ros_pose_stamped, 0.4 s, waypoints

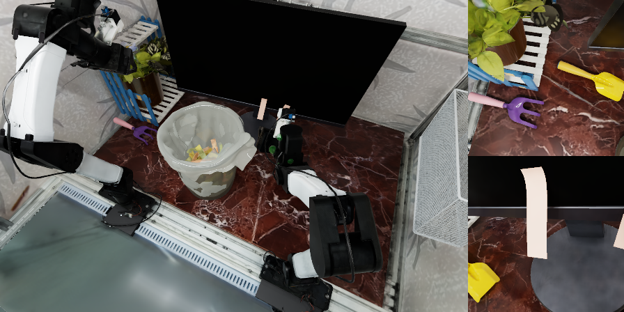R 359 -61 176, 73 60 -34, 50 -80 -34, 50. L 234 355 379, 59 13 -80, 20 -98 -1, 69. Camera -172 -191 811, 51 25 -82, 43 -90 0
right_pose: {position: {x: 0.3592, y: -0.0609, z: 0.1763}, orientation: {x: -0.807, y: -0.128, z: -0.497, w: 0.291}}
right_gripper: {position: 0.0504}
left_pose: {position: {x: 0.2337, y: 0.3546, z: 0.3794}, orientation: {x: -0.943, y: -0.096, z: -0.317, w: 0.036}}
left_gripper: {position: 0.0695}

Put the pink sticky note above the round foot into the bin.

right_pose: {position: {x: 0.3723, y: -0.0522, z: 0.1882}, orientation: {x: -0.751, y: -0.103, z: -0.569, w: 0.319}}
left_pose: {position: {x: 0.2336, y: 0.3544, z: 0.3792}, orientation: {x: -0.943, y: -0.096, z: -0.316, w: 0.035}}
left_gripper: {position: 0.0704}
